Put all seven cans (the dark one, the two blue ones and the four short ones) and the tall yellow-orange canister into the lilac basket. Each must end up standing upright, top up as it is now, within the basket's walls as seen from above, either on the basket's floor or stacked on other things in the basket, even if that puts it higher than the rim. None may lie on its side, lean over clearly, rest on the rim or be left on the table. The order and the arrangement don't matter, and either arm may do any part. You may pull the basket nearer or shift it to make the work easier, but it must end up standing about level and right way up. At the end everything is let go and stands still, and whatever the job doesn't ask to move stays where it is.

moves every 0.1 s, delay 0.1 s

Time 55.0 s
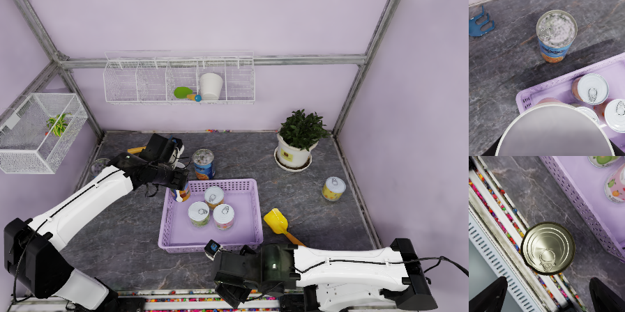C550 R497687296468592523556499583088 L450674368517585550595500468066

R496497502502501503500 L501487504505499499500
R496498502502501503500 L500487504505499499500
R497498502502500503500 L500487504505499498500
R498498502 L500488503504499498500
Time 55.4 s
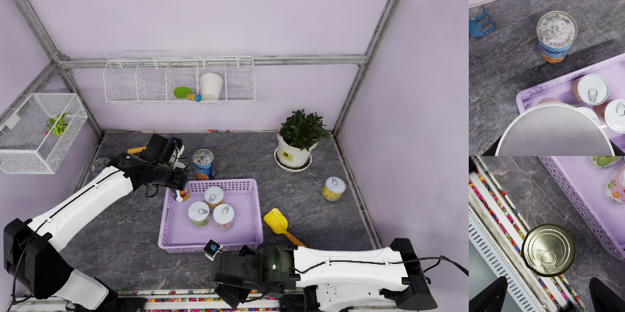C550 R496687296467591524556499583088 L450674369517584551595500468066

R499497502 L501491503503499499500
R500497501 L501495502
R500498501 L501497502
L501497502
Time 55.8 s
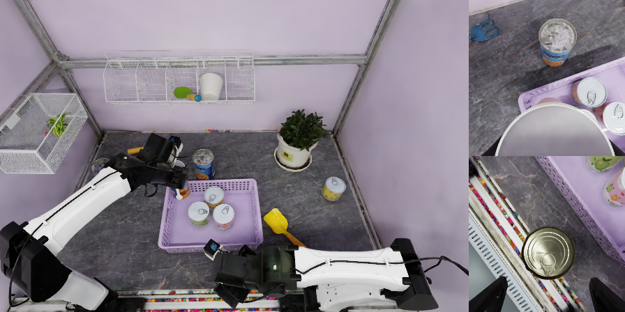C550 R496687296465590525557499582088 L450672369517583553595501469066

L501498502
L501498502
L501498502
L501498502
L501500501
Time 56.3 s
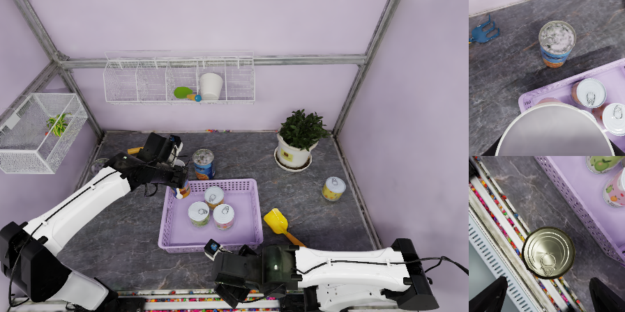C550 R496687296465590525556499583088 L450671369517582554595500469066

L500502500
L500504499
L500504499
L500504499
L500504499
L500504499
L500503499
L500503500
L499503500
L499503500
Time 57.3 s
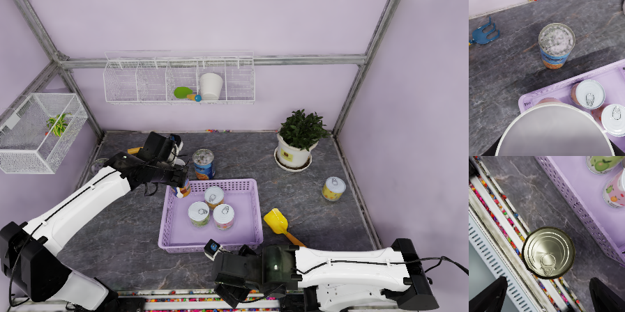C550 R496687296465590525556499583088 L451671370517582554595500469066

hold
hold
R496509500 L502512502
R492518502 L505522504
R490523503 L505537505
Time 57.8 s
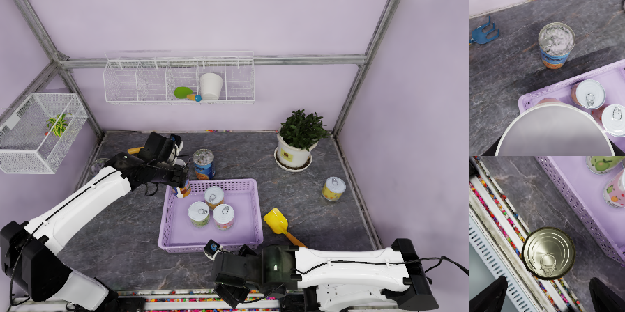C550 R496688296465590525556499583088 L451672370517582554595500469066

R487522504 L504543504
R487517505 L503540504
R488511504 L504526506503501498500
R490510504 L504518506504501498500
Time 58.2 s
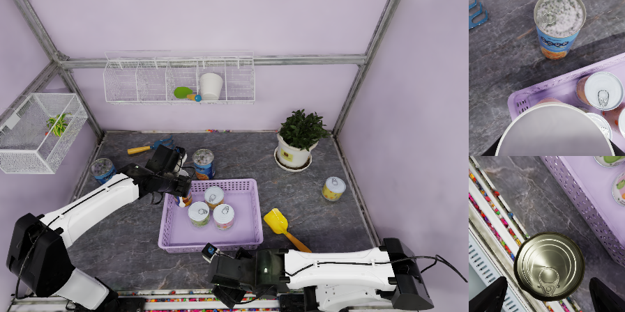C550 R494695297466591525556498583088 L451686369516585551595501469066

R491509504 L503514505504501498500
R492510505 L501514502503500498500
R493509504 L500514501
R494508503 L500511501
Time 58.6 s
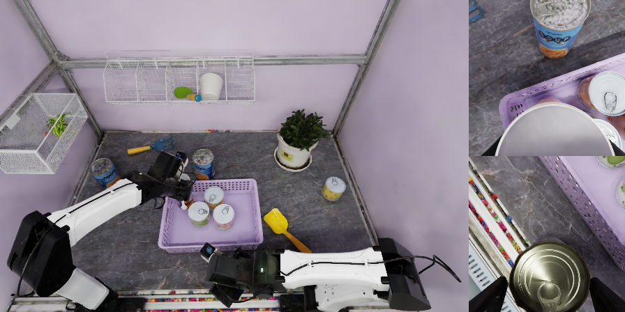C550 R492698298465590525556499583088 L451692369517583553595501469066

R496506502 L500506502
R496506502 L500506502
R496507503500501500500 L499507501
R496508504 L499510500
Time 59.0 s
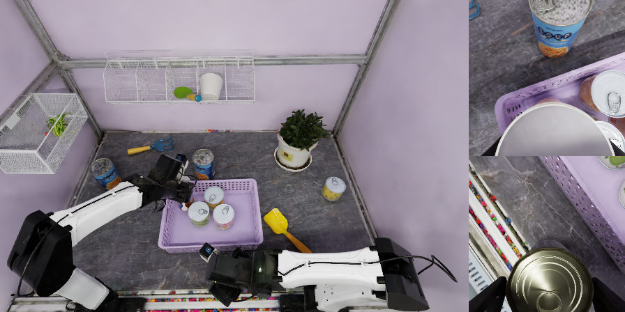C550 R491700299465590525556499583088 L451694369517583554595500469066

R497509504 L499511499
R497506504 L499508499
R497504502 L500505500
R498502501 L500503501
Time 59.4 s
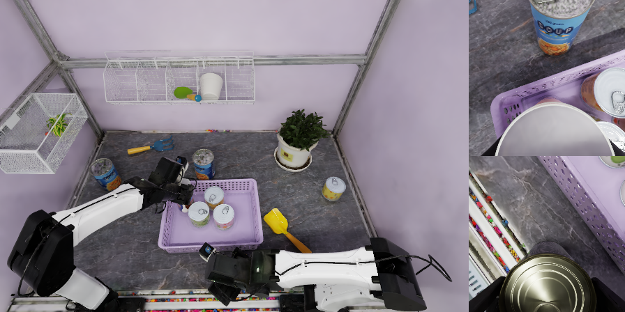C550 R491702300465590525557499582088 L451696369517583554595500469066

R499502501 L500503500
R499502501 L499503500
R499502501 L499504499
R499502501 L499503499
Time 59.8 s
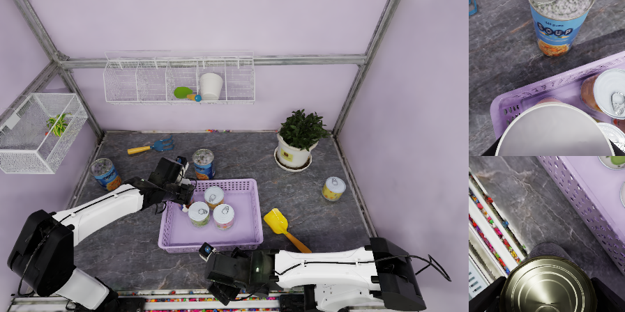C550 R491702300465590525557499582088 L451696369518582554595500469066

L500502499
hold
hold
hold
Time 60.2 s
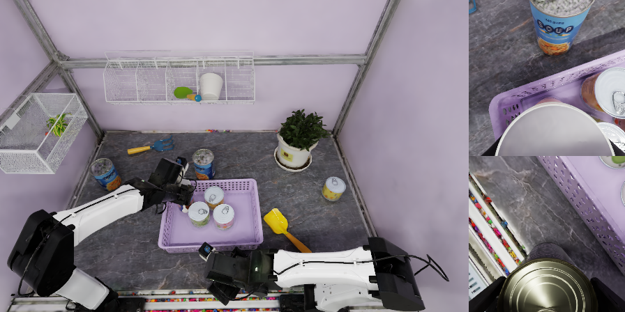C550 R490702300465590525557499582088 L451697369518582554595500469066

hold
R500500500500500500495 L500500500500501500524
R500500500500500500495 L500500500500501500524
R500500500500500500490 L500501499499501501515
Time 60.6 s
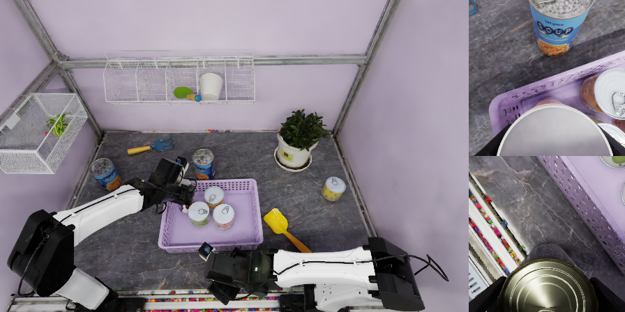C550 R490702300465590525557499582085 L452696369518582555595500469081

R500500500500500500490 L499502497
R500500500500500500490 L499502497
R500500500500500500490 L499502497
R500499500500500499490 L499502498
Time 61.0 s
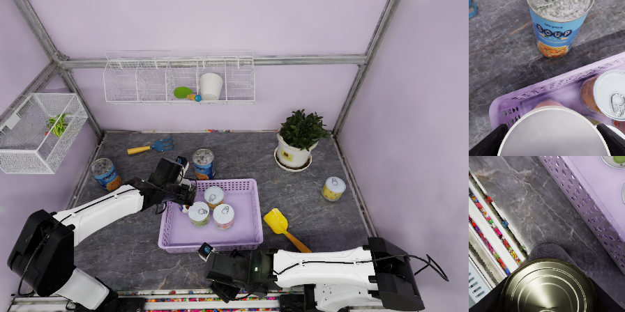C550 R490702300465590525557499582075 L452696370518582555595500468088

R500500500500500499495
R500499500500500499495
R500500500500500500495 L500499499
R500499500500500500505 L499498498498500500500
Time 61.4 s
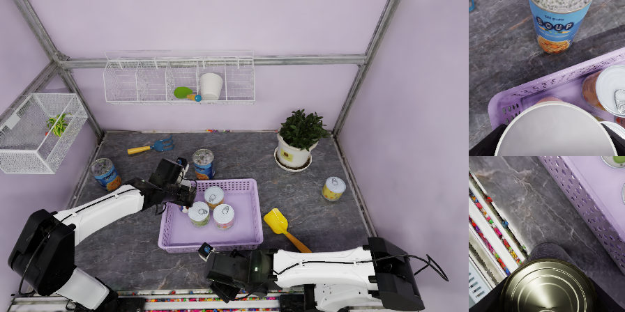C550 R490702300465590525557499582075 L451697369517583553595501468088

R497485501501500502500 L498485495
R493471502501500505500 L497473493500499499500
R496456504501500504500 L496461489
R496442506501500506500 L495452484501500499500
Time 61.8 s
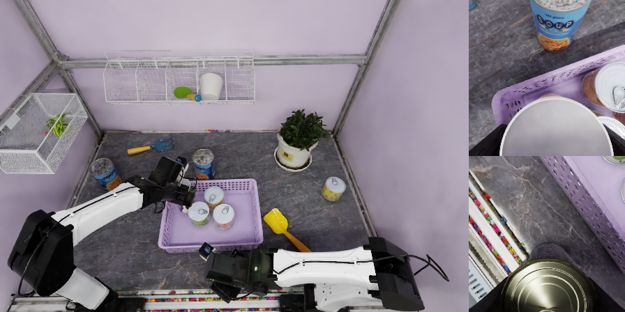C550 R492701300468592524556498583075 L450695367516584551595501468088

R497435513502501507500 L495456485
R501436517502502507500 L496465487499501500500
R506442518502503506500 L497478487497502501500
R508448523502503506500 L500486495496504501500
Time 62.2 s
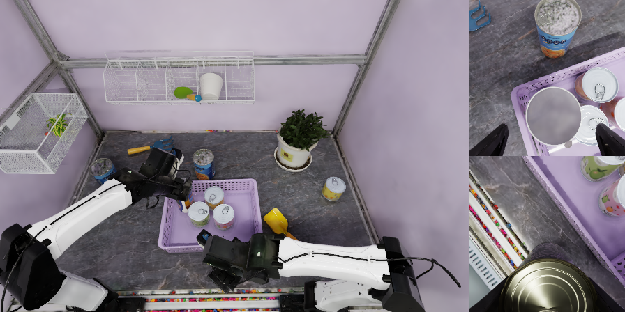C550 R492687304468592525558498581075 L449682365517583553595501468088

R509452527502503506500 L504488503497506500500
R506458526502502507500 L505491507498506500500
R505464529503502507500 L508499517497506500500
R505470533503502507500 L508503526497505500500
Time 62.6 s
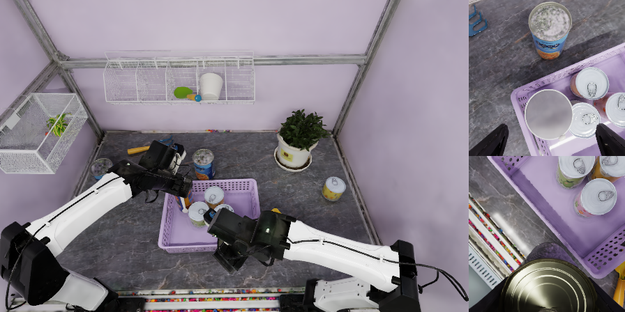C550 R496677313471592526564498577075 L451678366519585550593501463088

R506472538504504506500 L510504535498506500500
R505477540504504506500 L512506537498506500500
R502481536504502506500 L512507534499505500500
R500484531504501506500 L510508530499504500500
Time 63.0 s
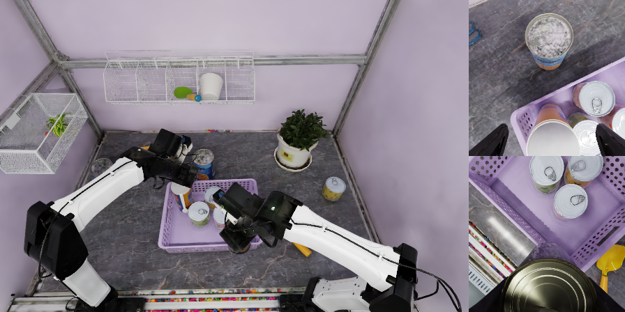C550 R502675326475593527570498571075 L455681379520586546591501458088

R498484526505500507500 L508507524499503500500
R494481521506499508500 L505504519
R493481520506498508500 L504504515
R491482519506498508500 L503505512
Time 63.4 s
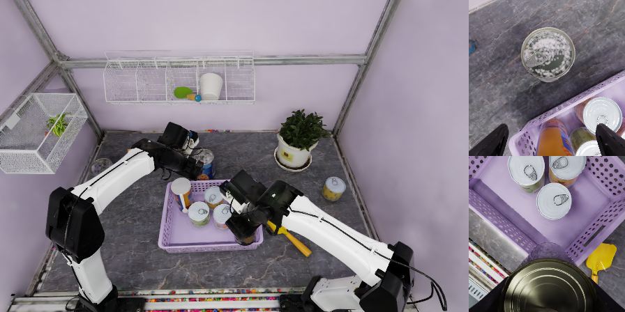C550 R505677331478594526572497570075 L458683386521587545590501456088

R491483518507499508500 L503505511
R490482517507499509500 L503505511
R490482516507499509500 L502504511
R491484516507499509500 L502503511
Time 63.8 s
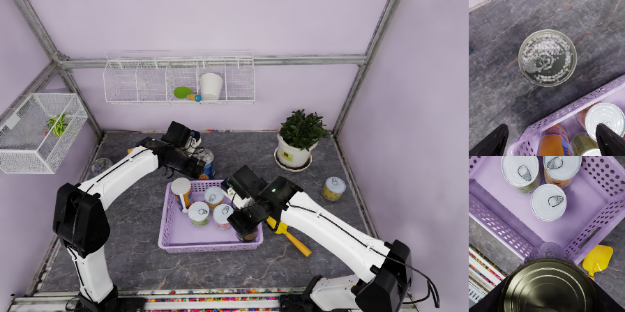C550 R506678334478594526572498569075 L459686388520588543589501455088

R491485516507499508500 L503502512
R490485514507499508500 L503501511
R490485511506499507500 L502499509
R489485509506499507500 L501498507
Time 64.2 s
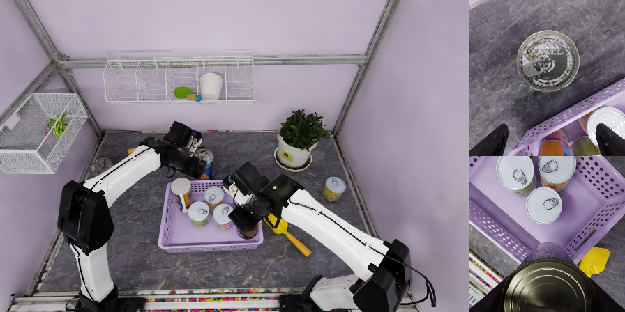C550 R507678336478594526572497569075 L459687389520588543589501455088

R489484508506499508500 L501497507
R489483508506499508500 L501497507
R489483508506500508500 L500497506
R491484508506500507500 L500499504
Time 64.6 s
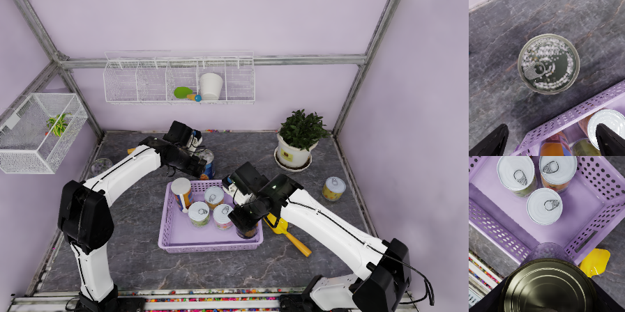C550 R506678336477594526572498570075 L459687390521587544589501455088

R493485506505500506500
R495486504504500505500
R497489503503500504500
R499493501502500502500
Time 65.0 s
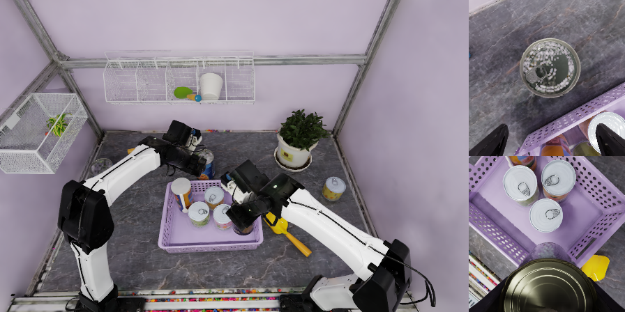C550 R504676338473592529572499570075 L459686391522587545590500456088

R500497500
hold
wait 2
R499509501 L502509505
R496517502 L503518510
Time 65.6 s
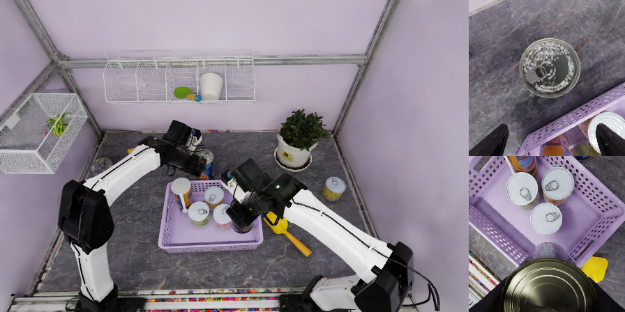C550 R504674338471591531572499570075 L459687391522587545590500455088

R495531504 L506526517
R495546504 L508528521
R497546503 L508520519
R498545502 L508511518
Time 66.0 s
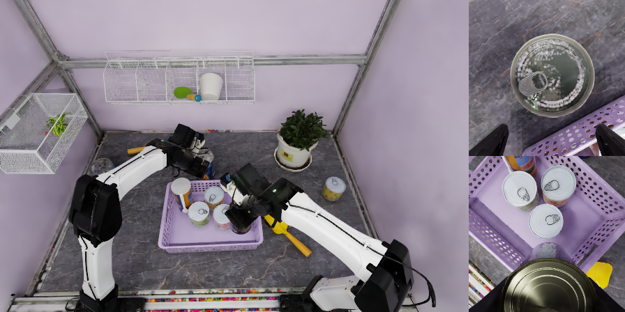C550 R503682339472591531572499570075 L461697396520588542590501455088

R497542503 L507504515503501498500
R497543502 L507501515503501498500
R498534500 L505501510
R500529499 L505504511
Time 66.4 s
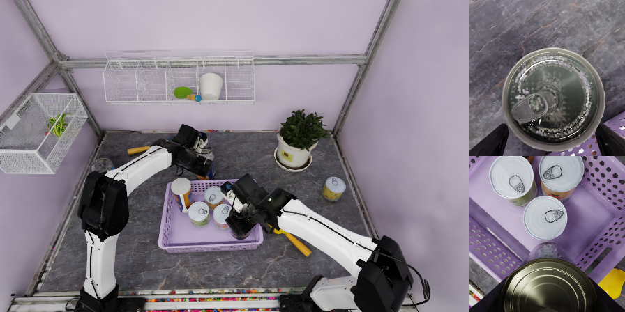C550 R503691339471591531572498570075 L463699400522587544589500455088

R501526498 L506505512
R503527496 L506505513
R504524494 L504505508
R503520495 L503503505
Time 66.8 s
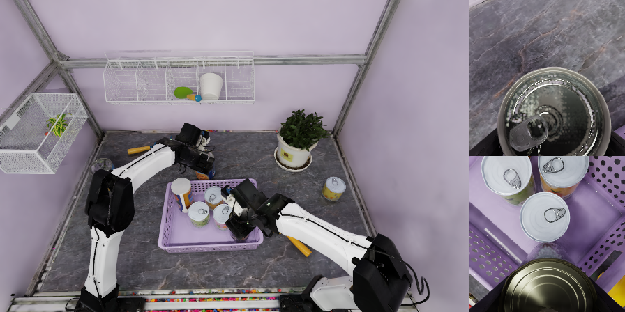C550 R503696339471590532572498570075 L465701404522587545589500455088

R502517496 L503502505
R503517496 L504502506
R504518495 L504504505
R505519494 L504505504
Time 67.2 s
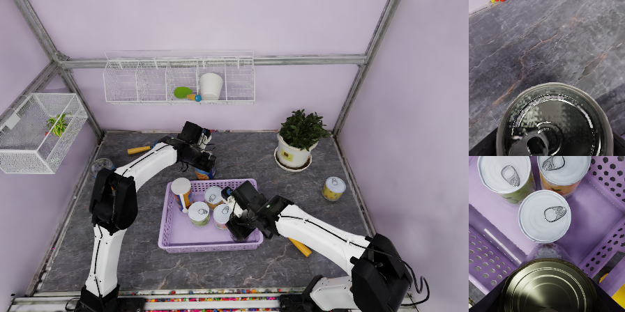C550 R503697339470590533572498570075 L466701407523586546589500455088

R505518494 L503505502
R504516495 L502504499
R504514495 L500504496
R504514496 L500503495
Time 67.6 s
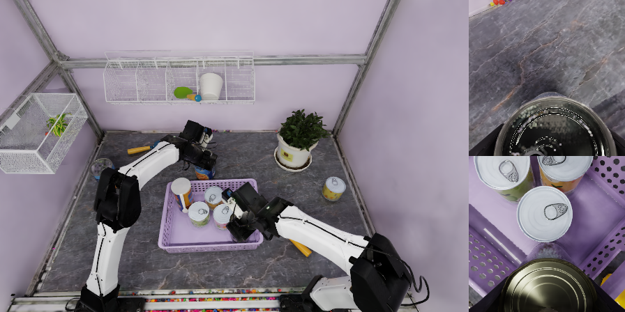C550 R503698339470590532572498570075 L467701409523586546589500455088

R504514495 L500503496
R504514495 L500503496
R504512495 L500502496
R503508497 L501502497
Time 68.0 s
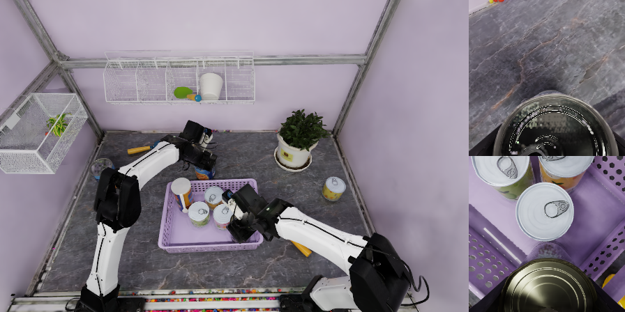C550 R503700338471590532571498570075 L467702408522586545589500455088

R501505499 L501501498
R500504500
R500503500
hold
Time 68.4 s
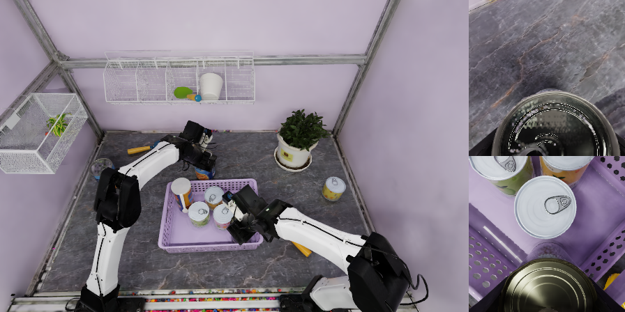C550 R504701338471591531571499570075 L466702408522587544589500455088

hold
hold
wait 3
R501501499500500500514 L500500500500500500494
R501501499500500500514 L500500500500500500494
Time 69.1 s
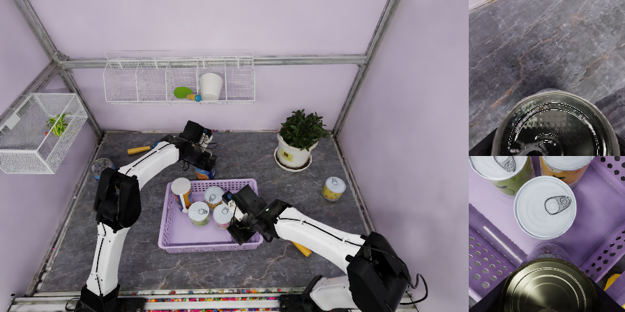C550 R503701338471591531571499570077 L466702408522587544589500455087

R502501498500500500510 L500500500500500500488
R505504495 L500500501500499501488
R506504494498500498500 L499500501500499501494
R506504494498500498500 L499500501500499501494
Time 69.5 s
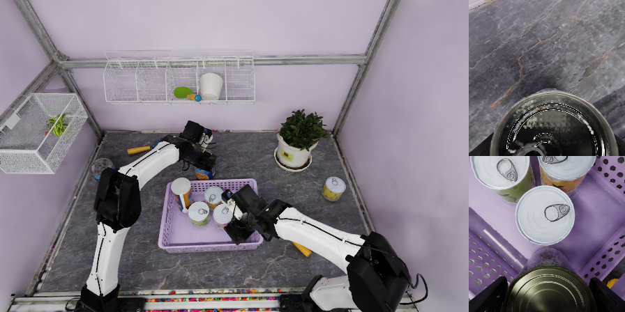C550 R503701339470589533571499570088 L467702408523587544589500455084

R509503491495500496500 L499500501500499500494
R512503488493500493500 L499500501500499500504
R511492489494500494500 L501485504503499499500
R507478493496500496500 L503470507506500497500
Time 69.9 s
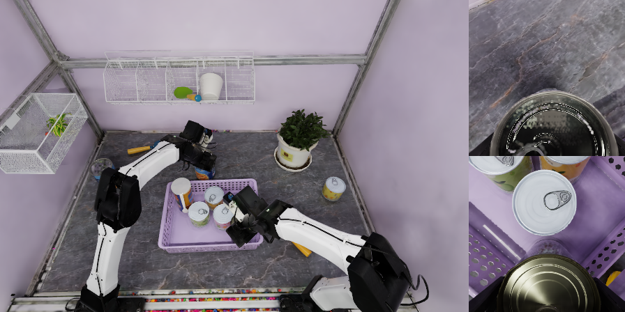C550 R505702337473592529571499570088 L467702408523587544589500455084

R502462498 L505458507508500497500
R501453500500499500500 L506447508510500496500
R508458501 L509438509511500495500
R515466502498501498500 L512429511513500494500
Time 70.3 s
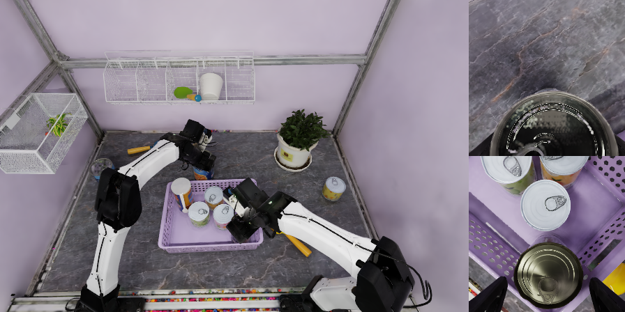C550 R505692337473592529572499570088 L466701406521589541589500455084

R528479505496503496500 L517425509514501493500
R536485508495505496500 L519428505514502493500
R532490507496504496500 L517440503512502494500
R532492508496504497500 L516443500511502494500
